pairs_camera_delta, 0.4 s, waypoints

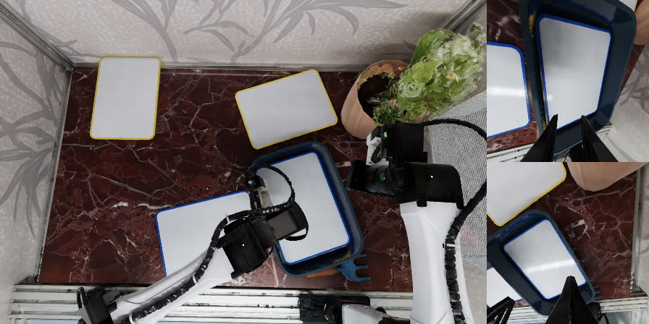R 281 40 648, 1 5 100, 98 22 -2, 0. L 92 139 683, 38 -5 93, 86 -36 -37, 29. Camera 828, 0 -20 -98

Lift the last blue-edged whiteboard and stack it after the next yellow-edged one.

L: position x=-18 y=+10 z=+7 rotation rx=-1.6 ry=-4.3 rz=+0.9 grip=+1
